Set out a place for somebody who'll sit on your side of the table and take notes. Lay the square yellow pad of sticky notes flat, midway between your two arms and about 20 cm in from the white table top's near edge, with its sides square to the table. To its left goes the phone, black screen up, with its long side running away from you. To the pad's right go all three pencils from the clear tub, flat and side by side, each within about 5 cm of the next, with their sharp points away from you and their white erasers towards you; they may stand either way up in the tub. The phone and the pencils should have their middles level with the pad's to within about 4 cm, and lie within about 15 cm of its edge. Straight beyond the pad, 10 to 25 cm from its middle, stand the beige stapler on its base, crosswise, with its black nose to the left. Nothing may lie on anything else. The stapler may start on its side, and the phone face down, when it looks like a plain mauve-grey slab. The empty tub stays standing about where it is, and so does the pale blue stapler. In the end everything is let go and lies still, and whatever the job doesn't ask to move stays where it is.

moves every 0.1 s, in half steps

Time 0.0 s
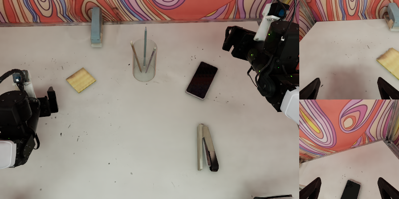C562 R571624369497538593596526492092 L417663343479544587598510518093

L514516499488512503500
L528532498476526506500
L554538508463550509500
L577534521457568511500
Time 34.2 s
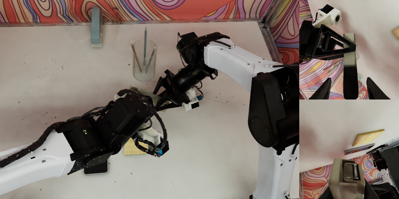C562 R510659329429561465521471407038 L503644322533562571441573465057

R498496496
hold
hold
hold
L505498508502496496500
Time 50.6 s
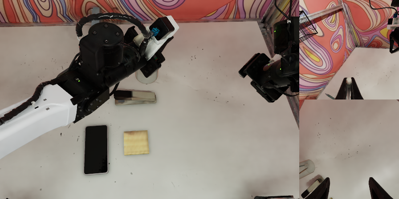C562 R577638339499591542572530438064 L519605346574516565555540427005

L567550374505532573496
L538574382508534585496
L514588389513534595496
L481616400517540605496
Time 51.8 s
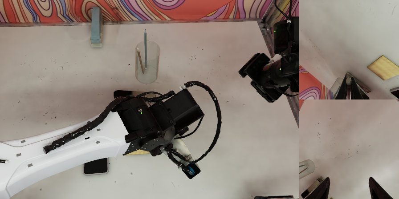C562 R577638339499591542572530438064 L522651303527592529420538454005

L451606432500584590496
L462602441499574576496
L469598450498562562496
L480590467497544542496
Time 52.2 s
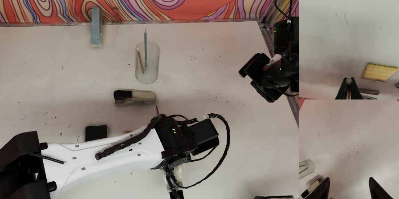C562 R577638339499591542572530438064 L521667294505597523401508486005

L488584477498530528496
L487566487499518518496
L479560488499510516496
L475550486497506514496
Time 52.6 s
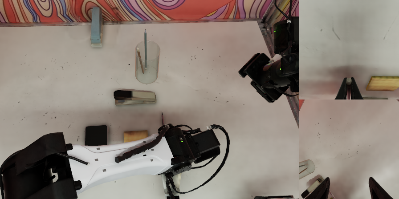C562 R577638339499591542572530438064 L522676293502597524400503494005

L473542486497504514496
L471536486495504514496
L471534484495504516496
L469532484495504516496
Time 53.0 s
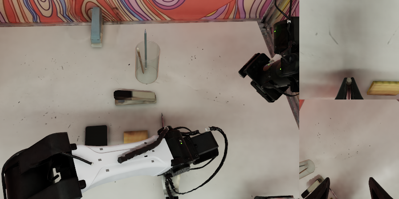C562 R577638339499591542572530438064 L522678293502597524400503494005

L467532484495504516496
L477522486495500510496
L489512489494498504496
L489510489494498504496
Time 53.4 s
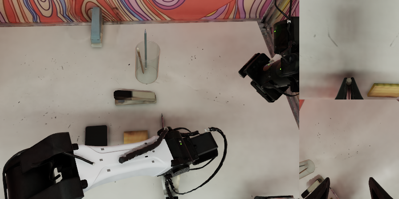C562 R577638339499591542572530438064 L522679293502597524400504494005

L485510489494498506496
L483510489495498508496
L481510489493498508496
L481510489493498508517
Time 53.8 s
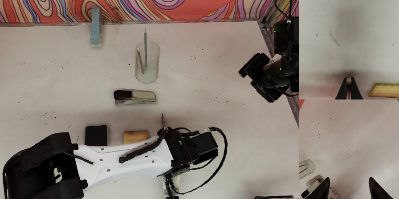C562 R577638339499591542572530438064 L522679293503597524400504494007

L481510489493498508517
L481510487493500508513
L483510489495500508500
L485510491496500506500
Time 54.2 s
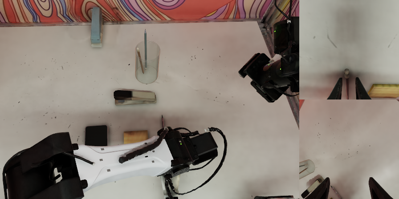C562 R577638339499591542572530438064 L521679293501597523400503494021

L488508493
L490506495
L496504498
hold
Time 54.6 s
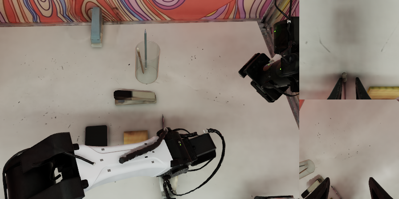C562 R577638339499591542572530438064 L520680292499598522400501494021

hold
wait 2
R485494515508488503500 L504492502
R468488532516476503500 L506484502502500496500
R436478556530454504500 L510464505505500490500
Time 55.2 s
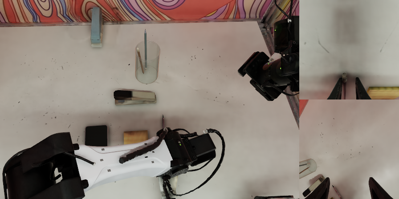C562 R575637341496589545575533442064 L520680292499598522400501494021

R409472572542436505500 L516444505507500484500
R376466586554416504500 L515418511510494475500
R355464592564404500500 L515396517510488465500
R343468591570398497488 L486396523509472461500
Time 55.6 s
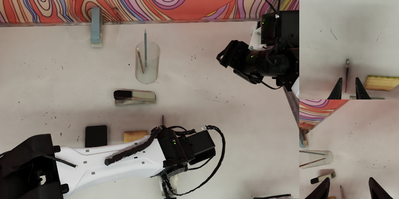C562 R558633353474576559588543483061 L520671292507597524401509491021

R339466589575398495488 L462408529505458458500
R340462585581400494486 L413432540499434462500
R340458579587402492492 L382446548495420462500
R345460573589408492488 L362454549493406461500
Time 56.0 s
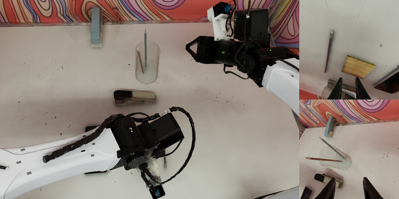C562 R535633365446558561584538538043 L502663297512596526411521460021

R349456570589412494492 L356456548493400461500
R367456561580426498493 L358456548495394460500
R386460550570438499500 L358458548495392460500
R418470530550456499500 L358462546497388460500
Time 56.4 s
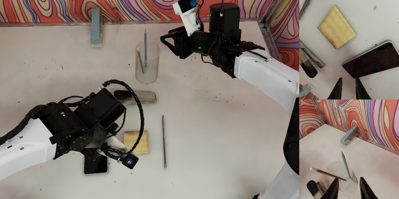C562 R516633375427542554566519573035 L475659305512595529451531418021

R440480520532470500500 L359464544499386462500
R465490508518482501500 L365466543503388462500
R480498503510488501500 L367466543505388462500
R486500499506492500500 L369466545509390463500
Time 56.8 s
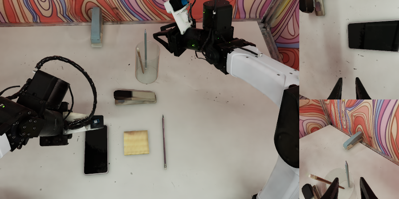C562 R512633377424539552560513579035 L450655313507594534513533407021

R488498499506492500500 L370464547510390465500
R488496499506494502500 L385468542512406469500
R488494497506494502500 L399468539514418475500
R488496497506494502500 L430468531515444483500
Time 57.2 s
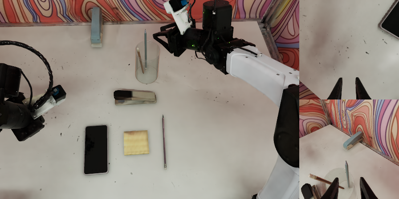C562 R512633377423538552560512579035 L429654316500593536561529426021

R488496497504494502500 L450468527515462491500
R490498497504494500500 L474468524514480495500
R490500497 L488468525514490497500
R494498500 L494470524514494499500
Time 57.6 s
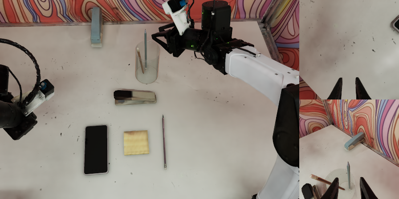C562 R511633376422537550558512581035 L425653317498593536570527434021

R498496500 L496470524514496499500
R500496502 L496472524514498499500
R502496502 L496472524514498499500
L496474522512498501500
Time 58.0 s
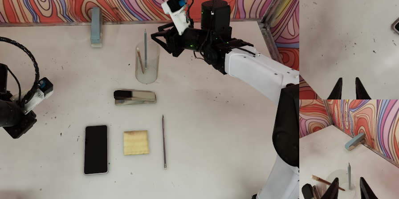C562 R511633376422537550557511581035 L425652318498592538571528435021

L497480518510498501500
L497486512508500501500
L498494506
L498496502
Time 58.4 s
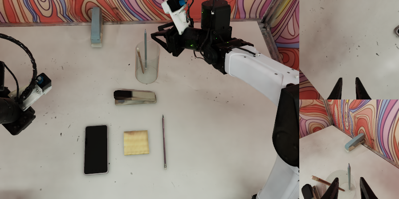C562 R511633376422537550557511581035 L424650320498591542571530437021

hold
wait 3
R496498504502500502500
R489496509506500502500
R479504515508500503500
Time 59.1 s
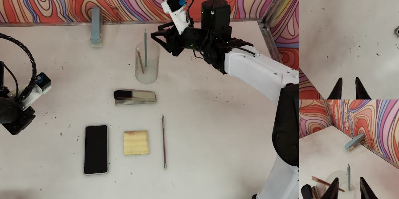C562 R510633377422536551557510581035 L424650320498591542571531437021

R469514518508498503500
R461526519
R458534521504498500500
R465532520502498500500
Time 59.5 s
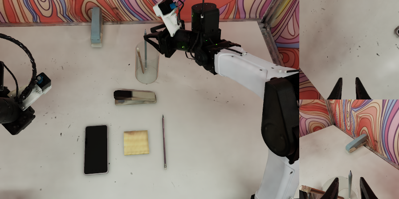C562 R505638379420535548555509583035 L424650320498591542571531437021

R471526518
R479516515
R485508511
R490508505500500500500
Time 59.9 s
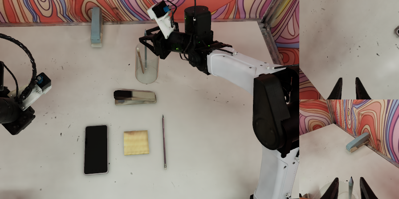C562 R502642381419536547553509584035 L424650320498591542571531437021

R494510500496500500500
R494510500
R496512498
R496512498
R496510498
R496510498
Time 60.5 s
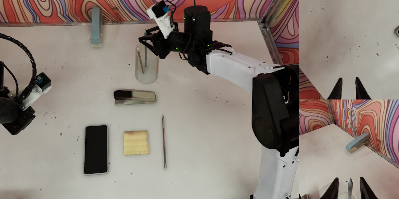C562 R501642381419536547553509584035 L424650320498591542571531437021

R496508498
R496506498
hold
hold
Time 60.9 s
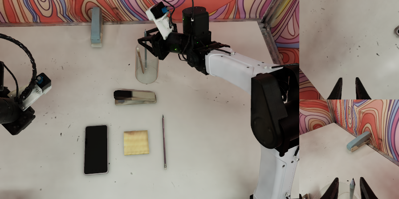C562 R501643380419536547553510584035 L424650320498591542571531437021

hold
hold
R502500502500500500466
R502500502500500500466
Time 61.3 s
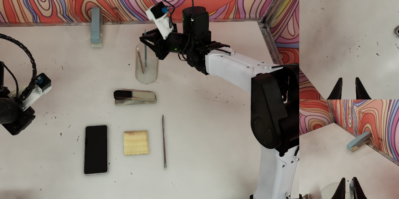C562 R501643381419536547553511584009 L424650320498591542571531437021

R502500500500500500487
R502504500
R502504500
hold
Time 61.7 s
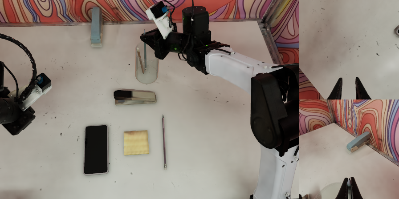C562 R501643381419536547553511584005 L424650320498591542571531437021

R502484496504500502496
R504466494508500503496
R507440488512500505496
R509416485518500507496
R512378477525500510496
R514344471531500512496
